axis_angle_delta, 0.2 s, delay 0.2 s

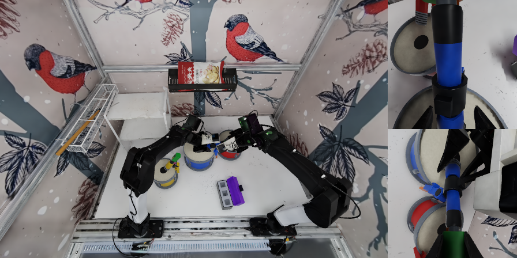R 335 -115 243, 49 40 -78, 71 34 62, 24. L 356 -26 170, 12 -68 -73, -97 6 -22, 46. Camera -124 59 879, 65 -1 -76, -1 -100 0

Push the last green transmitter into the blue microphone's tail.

right position: 0.0 0.0 0.0; rotation: -0.18 0.95 0.26 0.1; gripper: 0.0
left position: 0.4 0.0 -0.9; rotation: 0.38 -0.21 0.90 1.9; gripper: 4.2
